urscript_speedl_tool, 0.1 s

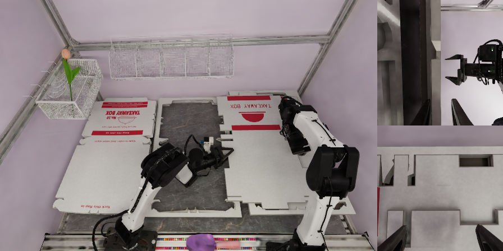R 458 761 464, 50 86 -1, 0 -1 -100, 88. L 163 799 453, 93 0 37, 0 -100 0, 29. Camera 876, -3 79 61, 100 3 0

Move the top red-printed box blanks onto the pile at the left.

speedl(in_tool([-0.002, 0.000, 0.002, 0.00, 0.00, 0.00]), a=5) # right
rq_move(14) # right
speedl(in_tool([0.010, -0.010, 0.036, 0.05, -0.01, -0.01]), a=5) # left
rq_move(173) # left
